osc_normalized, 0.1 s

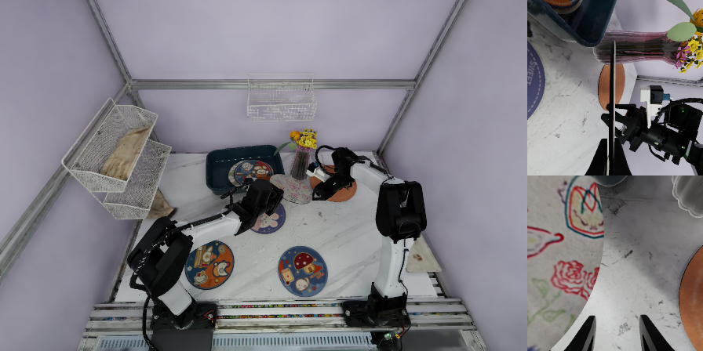R 416 -170 82, 9 48 -87, 69 -66 -30, 39. L 365 -13 178, 69 -55 -47, 31 -37 88, 3. Camera -131 58 877, 64 -1 -77, -2 -100 0

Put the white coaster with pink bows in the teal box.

[0.000, 0.000, 0.000, 0.000, 0.000, 0.000, 0.19, 0.048, 0.037, 0.000, -0.004, 0.003, -0.025, 1.00]
